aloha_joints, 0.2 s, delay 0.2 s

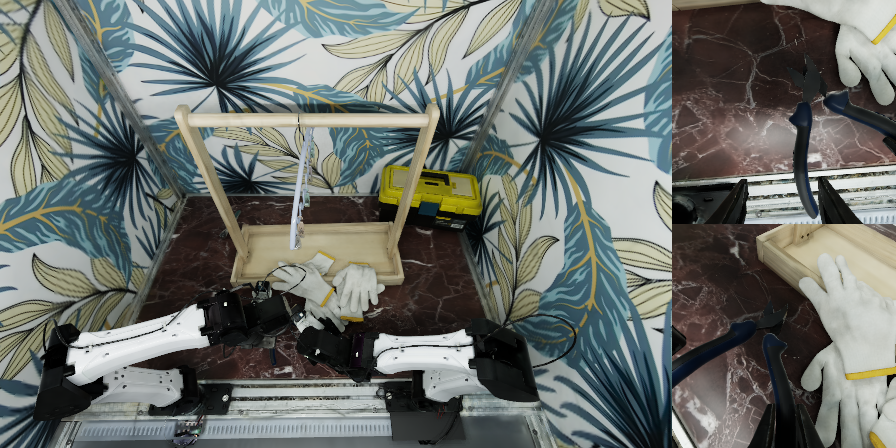R joints 79 74 37 -10 27 18, 144 6 116, 56 51 -65, 72 -69 8, 14. L joints -68 73 61 -71 -14 -63, 126 111 146, 26 -3 -97, -8 -100 1, 49. Camera -107 -60 888, 62 -2 -78, -1 -100 2
[-1.181, 1.267, 1.069, -1.235, -0.250, -1.092, 0.54, 1.373, 1.287, 0.651, -0.168, 0.466, 0.317, 0.15]

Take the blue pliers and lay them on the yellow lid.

[-1.185, 1.273, 1.083, -1.265, -0.250, -1.103, 0.55, 1.374, 1.273, 0.677, -0.097, 0.466, 0.330, 0.00]
